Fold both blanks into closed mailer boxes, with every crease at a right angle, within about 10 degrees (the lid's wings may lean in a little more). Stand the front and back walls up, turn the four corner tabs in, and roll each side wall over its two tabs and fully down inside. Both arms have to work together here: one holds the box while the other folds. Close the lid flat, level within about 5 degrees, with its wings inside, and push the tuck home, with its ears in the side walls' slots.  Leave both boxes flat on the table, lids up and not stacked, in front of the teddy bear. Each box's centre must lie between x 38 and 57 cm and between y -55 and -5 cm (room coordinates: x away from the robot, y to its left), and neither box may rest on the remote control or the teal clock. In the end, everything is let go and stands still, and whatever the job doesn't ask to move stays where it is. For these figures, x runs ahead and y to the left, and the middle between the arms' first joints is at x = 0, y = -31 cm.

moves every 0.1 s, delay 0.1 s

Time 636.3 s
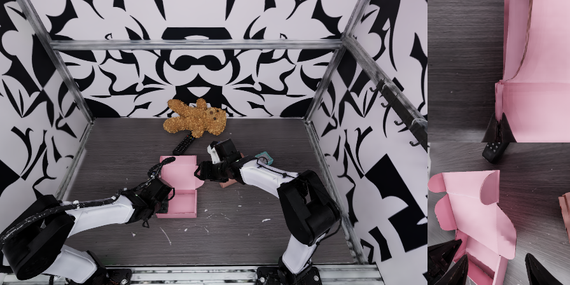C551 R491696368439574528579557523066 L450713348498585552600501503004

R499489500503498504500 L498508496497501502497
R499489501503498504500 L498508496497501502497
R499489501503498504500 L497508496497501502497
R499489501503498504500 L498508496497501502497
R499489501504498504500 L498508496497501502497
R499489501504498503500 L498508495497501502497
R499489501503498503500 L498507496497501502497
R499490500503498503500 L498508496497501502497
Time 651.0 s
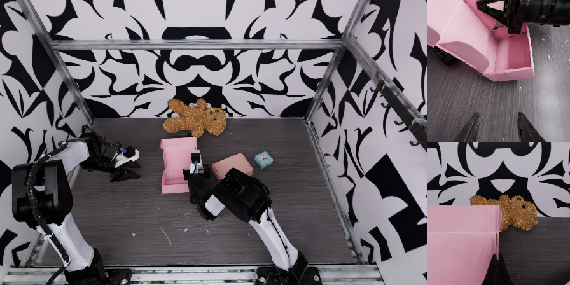C551 R484693391491500600600501509002 L432693369577562514518500402045

R503505501 L503490501500500495500
R504505501 L503490501500500495500
R504505501 L503490501500500495500
R504505501 L503491500500500495500
R504505501 L503491501500500495500
R504505501 L503491501500500495500
R503505501 L503491501500500495500
R503505502 L503491501500500495500
R503505502 L503491501500500495500
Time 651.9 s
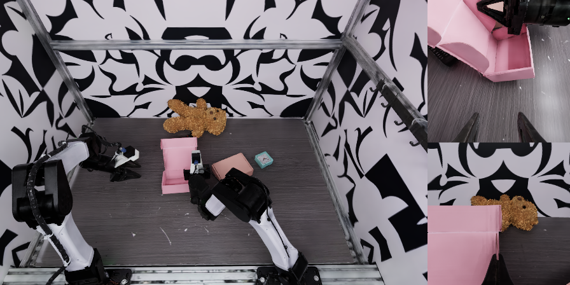C551 R485693391491500600600501509002 L432692369578561514517501402045

R503505501 L502493500500500496500
R503505501 L502496499
R503505502 L501498499
R503505501
R503505501
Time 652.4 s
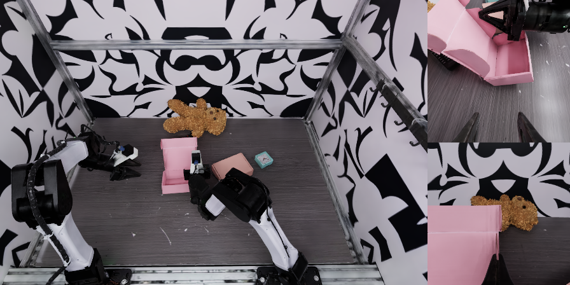C551 R485693391491500600600501509002 L432690369580559514517500402045

R503505501
R503505501
R503503502 L502492511499500500516
R503500501 L504484522498500501516
R503500504501501498499 L506478530497501501508
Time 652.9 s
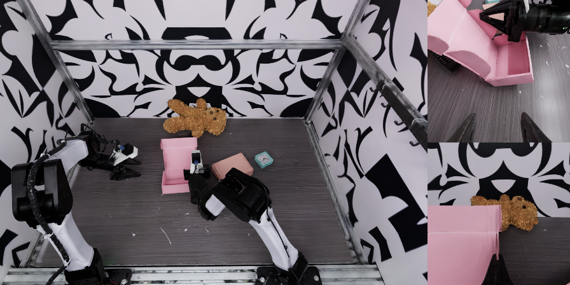C551 R485693391491500600600501509002 L432688373580559515517502402060

R502499508502501498499 L507477529495501501500
R501499510504501499499 L510479524493501501500
R499498512505500499499 L510481522491500501500
R498498512505500500499 L515486521491500502500
R497498512505500500499 L520490521490500502500
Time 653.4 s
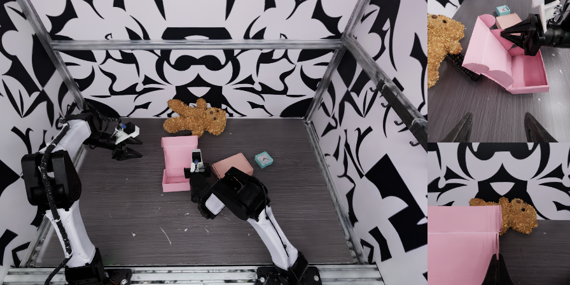C551 R485693394492496600600500508002 L434677388580559514516503401060

R497499512505500500499 L526496520490500503500
R496499512505499500499 L529500520490500503500
R496499510505499500499 L528502519491499504500
R496499509505499500499 L524504517492499504500
R496499508504499500499 L518504514492498505500
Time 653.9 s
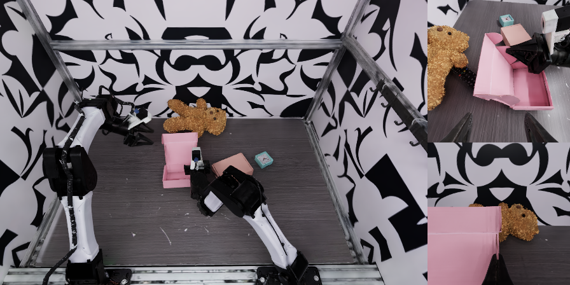C551 R485692397493490599600501507001 L445673398581558509513498401060

R496500506 L510506508493498505500
R496500505 L508507506494498505500
R496500505502499499499 L507507505494498505500
R496501505 L508506507496498505500
R496500505 L509507506496499505500
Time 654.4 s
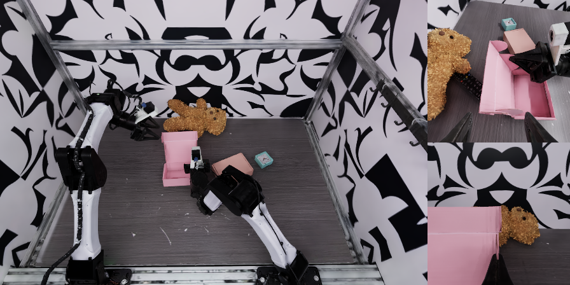C551 R484692399493488599600500507001 L449672403581559508513495401060

R496501504502499500499 L508508504496499505500
R496500505 L507507505496499505500
R496500505 L506508504495499506500
R496501504 L506508503496499506500
R496501503 L504510499494499505500
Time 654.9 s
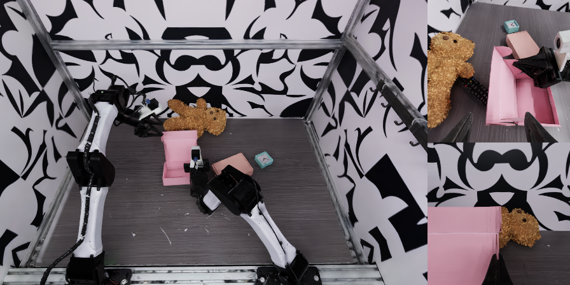C551 R484692400493486599600500507001 L452672406580559508513496401060

R496501503 L502509496494499505500
R496501503 L501508498496499505500
R496501503 L500507500497499505500
R496501503 L500507501498499505500
R496501502 L500508502498499505500
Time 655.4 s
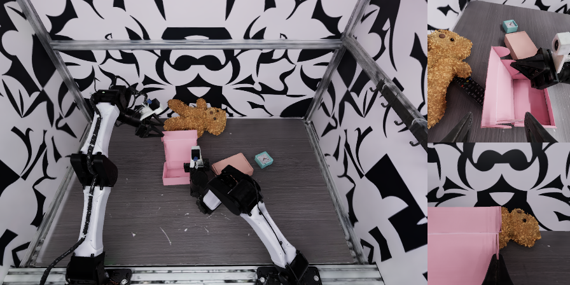C551 R484692400493486599600500507001 L452672405580559506513492401060

R496501502 L501508502499499505500
R496501502 L500508502499499505500
R496501502 L500508502499499505500
R496501502 L501508502499499505500
R497501502 L501508502499499505500
R497501502 L500508502499499505500
R497501501 L501508502499499505500
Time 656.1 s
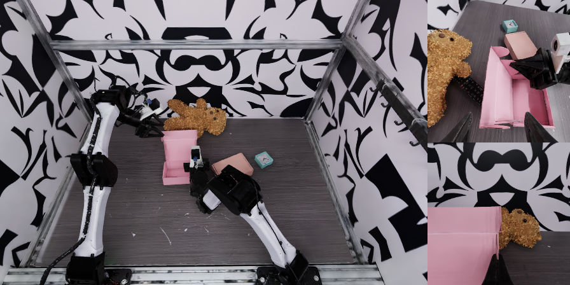C551 R484692400493486599600500507002 L452672405580559506513492401060

R497501501 L501508502499499505500
R497501501 L500508502499499505500
R497501501 L501508502499500505500
R497501500 L501508502499500505500
R498501500 L500508502499499505500
R498501500 L501508502499500505500
R498501500 L500508502499499505500
R498501500 L500508502499499505500
R498501500 L501508502499500505500
R498501500 L501508502499500505500
R498501500 L501508502499500505500
R498501500 L500508502499499505500
R498501500 L500508502499499505500
R498501500 L501507502499500504500
R498501500 L501506502499500504500
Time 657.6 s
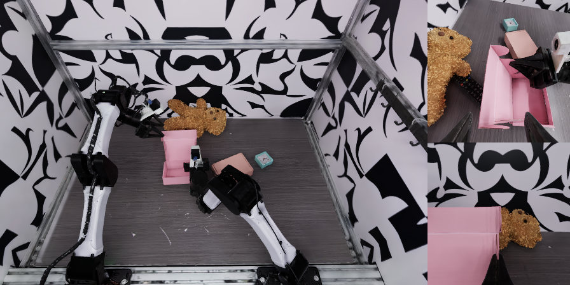C551 R484692400493486599600500508001 L452673405579560506514492401060

R498501500 L501506502499500503500
R498501500 L501505502499500503500
R498501500 L500505502499500503500
L500505502499500503500
R498501500 L508511503499500503486
R498501500 L516517504499501504486
R498501500 L514516504499501504492
R498501500 L516517505499501504500
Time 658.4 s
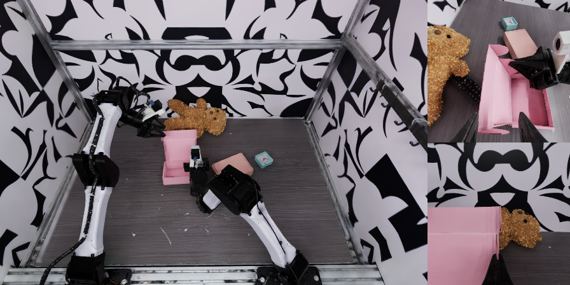C551 R484692400493486599600500508001 L455675404579561503512489401047

R498501500 L513514507500500504500
R498501500 L512514508501500504500
R498501500 L509511508501499504500
R498501500 L508511507501500504500
R498501500 L508511507501500504500
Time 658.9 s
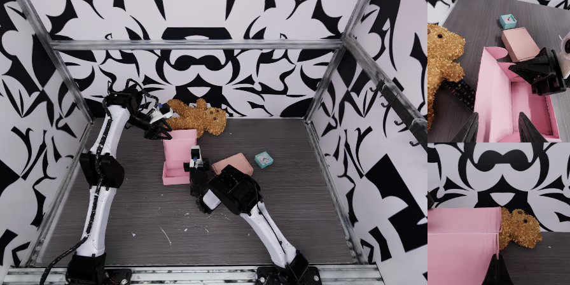C551 R484692400492486599600500508001 L460679405578562502511489401047

R498501500 L507511507501500504500
R498501500 L508512507500500504500
R498501500 L508512507500500504500
R498501500 L508512507500500504500
R498501500 L505510507500500504500
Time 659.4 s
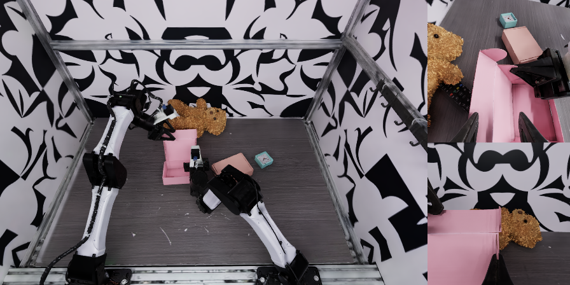C551 R484692400492486599600500508001 L463681405578563501510489401047

R498501500 L503508506501500504500
R498501500 L501506506501499503500
R498501500 L500505506501499503460
R498501500 L500505505500500503460
R498501500 L501505504500500503474
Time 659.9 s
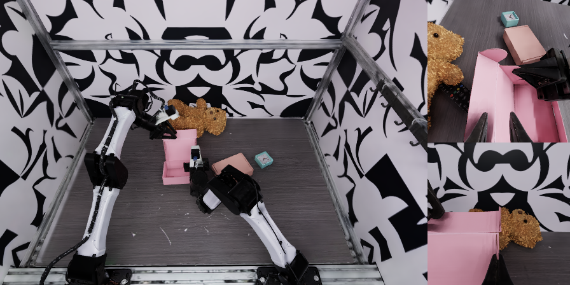C551 R484692400492486599600500508001 L463682406577564502511489401004

R498501500 L501505503
R498501500 L501504502
R498501500 L501503502
R498501500 L500503502
R498501500 L500503501
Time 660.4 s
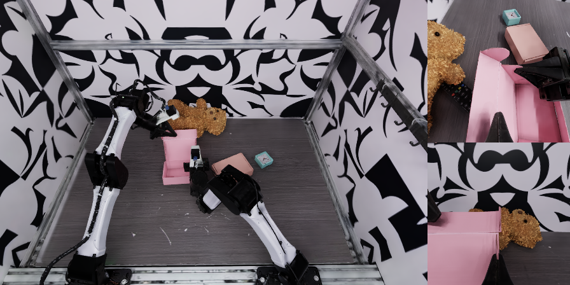C551 R484692400492486599600500508001 L463682407576565503512490401000

R498501500 L500503501
R498501500 L500502501
R498501500 L500502501
R498501500 L500502501
R498501500
R498501500
R498501500
R498501500
R498501500
R498501500
R498501500
R498501500
R498501500
R498501500 L491495500501500499500
L483489500503501497500
L475483500504501496500
L470477500505502495500
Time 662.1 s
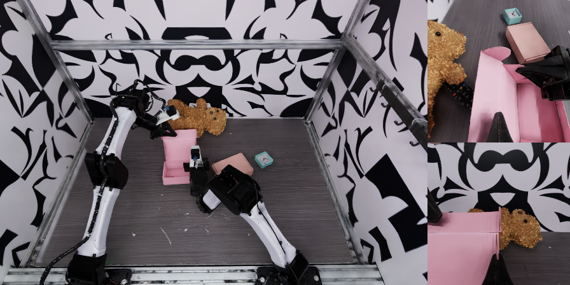C551 R484692400492486599600500508001 L462683407576565504512492401000

R498501500 L476477500505501495500
L488475498505502495500
L499475496505504495540
L504475495505504495540
R498501500 L504475496505504495540
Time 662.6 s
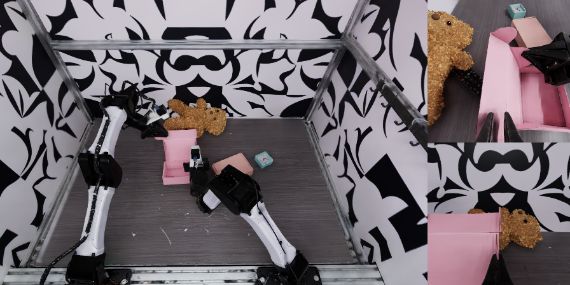C551 R484692400492486599600500508001 L454683409576565506514492401043

R498501500 L504475496505504495540
R498501500 L504476496504503495540
L504476496504503495523
L504476496504503496506
R498501500 L504476496504503496500
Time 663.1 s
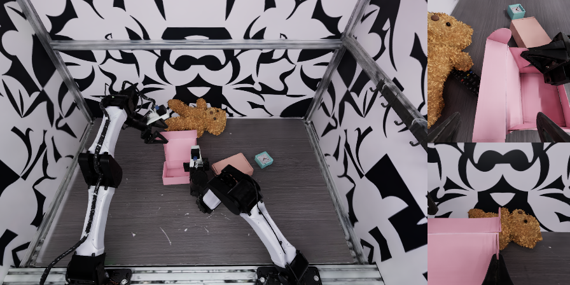C551 R484692400492486599600500508001 L454683408576565506514493401088

L504476496504503496500
R498501500 L504476496504503496500
R498501500 L504476496504503496500
L503477497504503496500
L503478498504502497500
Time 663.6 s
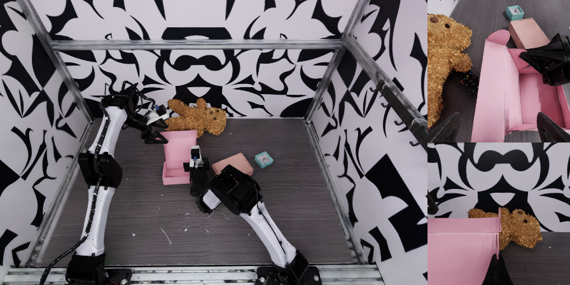C551 R484692400492486599600500508001 L454681408578563505512493401088

L502481499503502498500
L501485500503501499500
R498501500 L500488500
L500489500
L500489500
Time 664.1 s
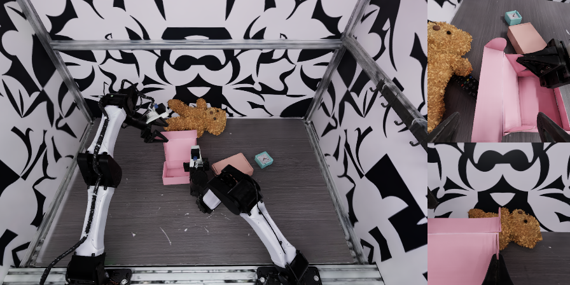C551 R484692400492486599600500508001 L455680408578562506512494401088

L500490500
R498501499 L500491500
L500492500
L500495501
L500497501
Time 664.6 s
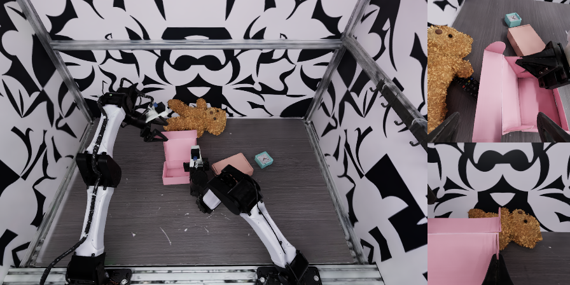C551 R484692400492486599600500508001 L455677407579562506512496401088

hold
hold
L497497500495495500479
L497497500495495500479
L497498500495496500488
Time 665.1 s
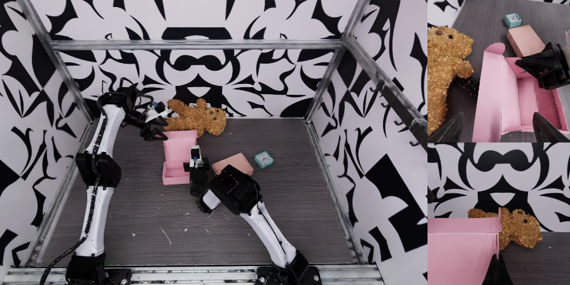C551 R484692400492486599600500508002 L455677407579562506513494401068

L497498501497497500500
L497499501498497500500
L498499502498497500500
L498499502
L497499502
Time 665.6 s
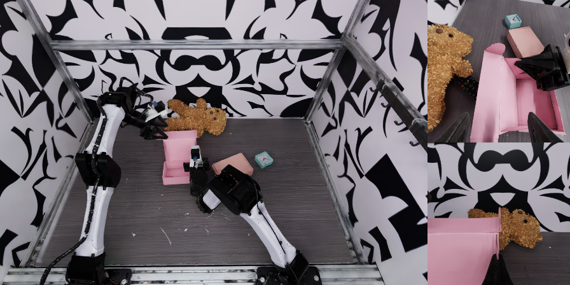C551 R484692400492486599600500508002 L455677407579562506514492401067

L497499502
L497499501
L498500501
L498499502
L497499502
L497499502
L497500502
L498500501
L498500501
L498500502
L497500502
L497500502
L497500501
L497500501
L498500501
L498500502
L498501502
L497502502
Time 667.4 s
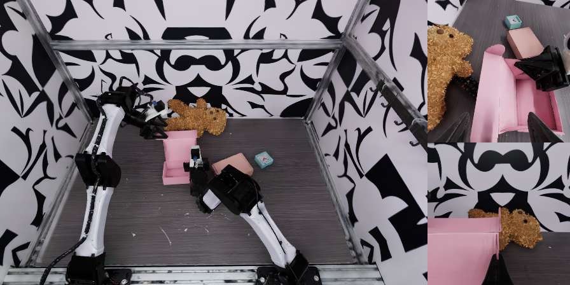C551 R484692400492486599600500508002 L455676407579561507514492401067

R498501500 L497503502
L497503502
L498504502
R498501499 L498505502
L497505502
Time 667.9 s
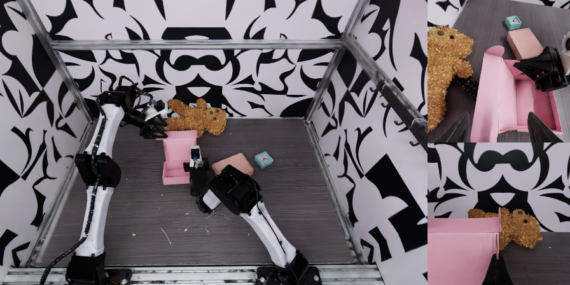C551 R484692400492486599600500508002 L455675407579561507514493401067

L497506502497498500500
L497507502497498500500
L498508502497498500500
L498508502497498500500
L498508502497498500500
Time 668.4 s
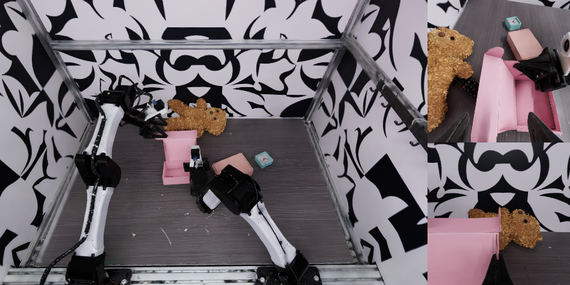C551 R484692400492486599600500508002 L455674407579561508514494401067

L497512503496498500500
L498516503495498501500
L498520503494498501500
L497520503494498501500
L489517494487496501500
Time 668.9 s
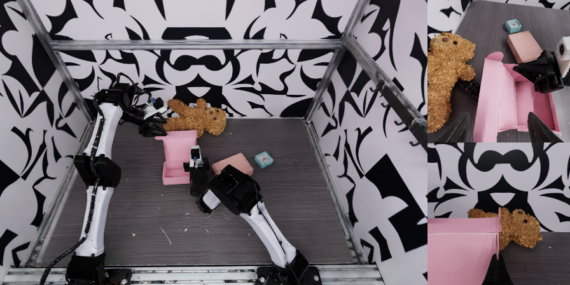C551 R484692400492486599600500508002 L455671406579561509514496401067

L489518494487496501500
R498501500 L491518495488496501500
L493517497490497501500
L493516498491497501500
L494516498491497501500
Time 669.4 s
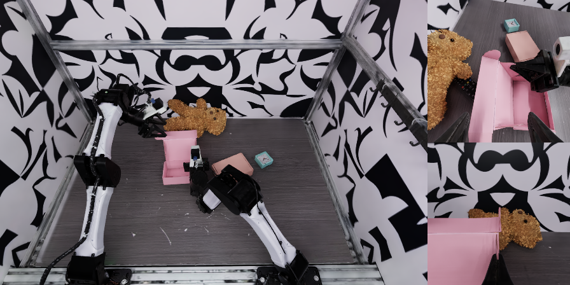C551 R484692400492486599600500508002 L454671405579561507514493401067

L494516499491497501500
L494516499491497501500
L494517499491497501500
L494516499492497501500
L494515499492497501500
L494515499492497501500
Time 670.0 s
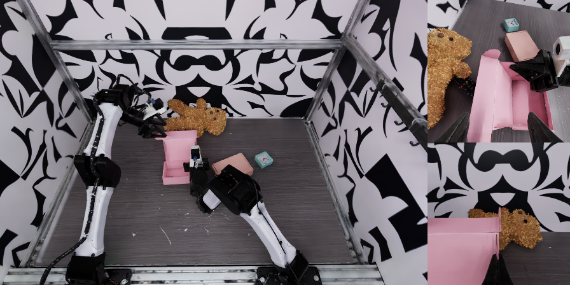C551 R484692400492486599600500508002 L454672405579561507515492401067

L494515499492497501500
L494515499492497501500
L494514499493497501500
L494514499493498501500
L496514499493498501500
R498501499 L497514498494499501500
L498514498494499501500
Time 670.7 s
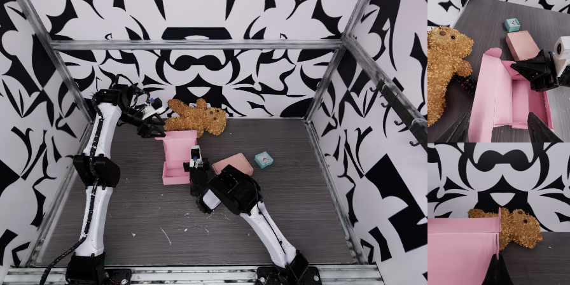C551 R484692400492486599600500508002 L453672405579561507516490402067

L498514498494499501500
L498514498494499501500
L498514498494499501500
L498514498494499501500
L498514498494499501500
L498514498494499501500
L498514497494500501500
L498512497495500501500
L498508496496500501500
L498507496496500501500
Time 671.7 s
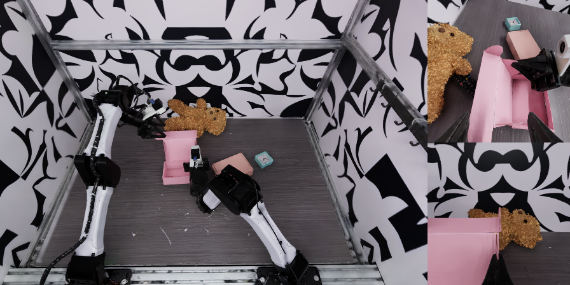C551 R484692400492486599600500508002 L453674405579561507517489402067

L499507496496500501500
L498507496496499501500
L498506498494498501500
L497505499492495502500
R498501499 L495504501490492502500
L494500504490489503500
L492496507490486504500
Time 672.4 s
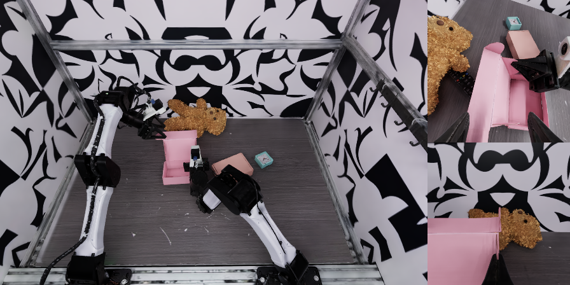C551 R484692400492486599600500508002 L453675405578562505523479405067

L490493509490483504500
L489490511490480505500
L488487512491477505500
L487485512491475504500
L487493508488473503500
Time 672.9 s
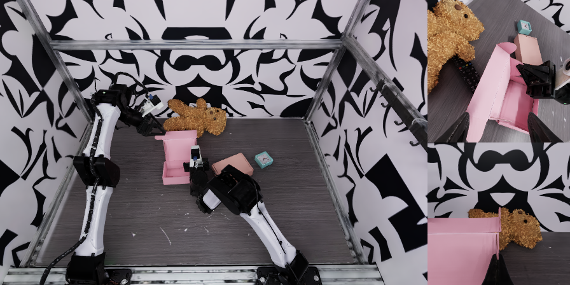C551 R484692400492486599600500508002 L450670408575564515545467417067

L486506503481470502500
L485507501482469502500
L486504498484467500500
L486502496487466499500
L486500493490465498500
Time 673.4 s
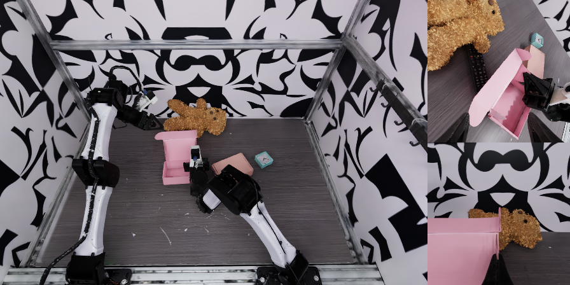C551 R484692400492486599600500508002 L446672409569570518566448446067

L486498490493465498500
L486497487496465497500
R498501500 L486495483500466496500
L486494481503467495500
L487493478506467495500
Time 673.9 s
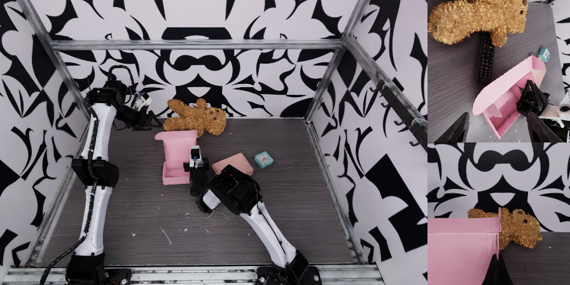C551 R484692400492486599600500508002 L444674409565574519576440474067

L487492476508469495500
L489491474512472496500
L490491473514474496500
L492491473516478496500
L495494473519482496500
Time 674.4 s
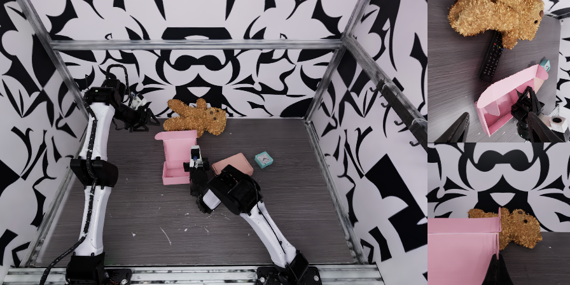C551 R484692400492486599600500508002 L441673410560577522579439494067

L496497473520485496500
L497500473520487496500
L498503474520488495500
L499507474519488494500
L500511475518488494500
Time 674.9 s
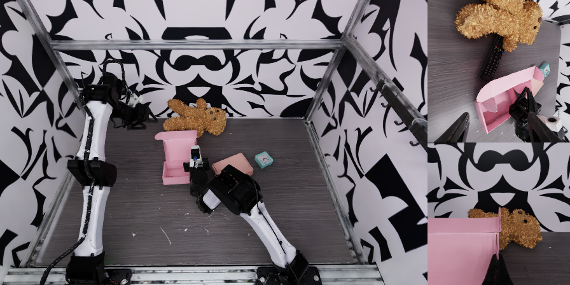C551 R484692400492486599600500508002 L440669409558578525581441495067

L500512475517488493500
R498501499 L499512475517488493500
L499512475517488493500
L499512475517488493500
L499512475517488493500
L499512475517488493500
L499512475517487493500
